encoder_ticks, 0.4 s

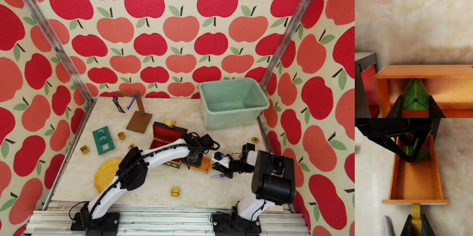R joints -17 97 37 -33 -52 -92, 248 -241 31, 20 75 -63, 96 -27 -2, 14. L joints -59 142 124 -66 -6 -43, 273 -122 32, 14 -4 -99, -27 -96 0, 33. Camera -87 -64 885, 61 2 -79, 1 -100 -1
1856,3151,2471,1669,1462,997,14,1375,3666,3463,1300,1982,1555,33

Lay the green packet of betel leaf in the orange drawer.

1856,3151,2471,1669,1465,997,0,1375,3666,3454,1305,1982,1551,0
